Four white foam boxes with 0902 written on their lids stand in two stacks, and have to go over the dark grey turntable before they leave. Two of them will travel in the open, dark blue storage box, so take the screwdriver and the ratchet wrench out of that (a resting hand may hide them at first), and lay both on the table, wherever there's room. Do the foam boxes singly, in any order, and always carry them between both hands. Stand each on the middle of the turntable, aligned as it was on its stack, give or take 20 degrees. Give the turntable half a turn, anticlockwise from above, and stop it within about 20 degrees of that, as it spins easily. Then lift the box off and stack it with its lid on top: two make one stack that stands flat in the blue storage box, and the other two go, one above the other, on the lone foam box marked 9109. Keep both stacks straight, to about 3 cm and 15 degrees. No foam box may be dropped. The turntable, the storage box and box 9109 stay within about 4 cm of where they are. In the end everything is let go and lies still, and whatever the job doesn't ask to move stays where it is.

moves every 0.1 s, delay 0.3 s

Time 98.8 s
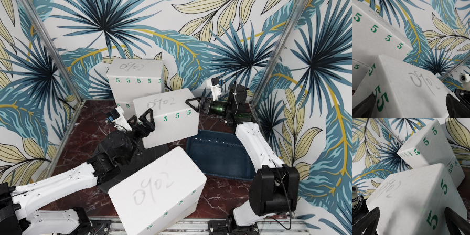C551 R515638383413521544545566560094 L468634363520498598574435483094

R436480457508477502500 L492507477497514497500
R433482455508476502500 L490506475497515497500
R434484456508476502500 L492506475498516497500
R435485457508477503500 L494510476498517497500
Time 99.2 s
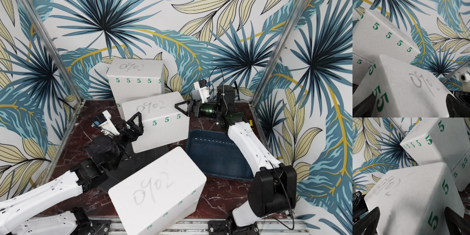C551 R504639378411525538545565562094 L457634359517500598575435487094

R434488459509477504500 L496513477497518498500
R435494460508478504500 L499516479497519499500
R436498461508478505500 L501517480498519499500
R449493467508480506500 L512512484499520498500
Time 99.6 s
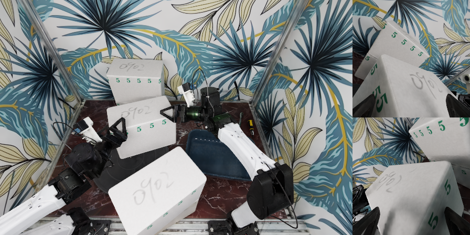C551 R490640371410529531543562566094 L443636352514501599576435491094

R450494467509481507500 L514514485500521498500
R449496466510480507500 L513516485500521498500
R446504463511479507500 L508516485504520497500
R446512463510478507500 L509513486507519497500
